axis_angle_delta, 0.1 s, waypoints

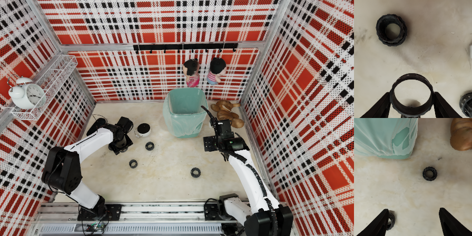R 283 -256 186, 56 9 -83, 17 -98 0, 72. L 315 239 75, 20 18 -96, 66 -75 -1, 55. Camera -129 -86 890, 63 1 -78, 0 -100 -2

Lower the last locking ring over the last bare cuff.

right position: 0.0 0.0 0.0; rotation: 0.56 0.51 -0.65 0.2; gripper: 7.2
left position: -3.0 -3.0 1.0; rotation: -0.17 -0.49 -0.86 7.1; gripper: 1.4
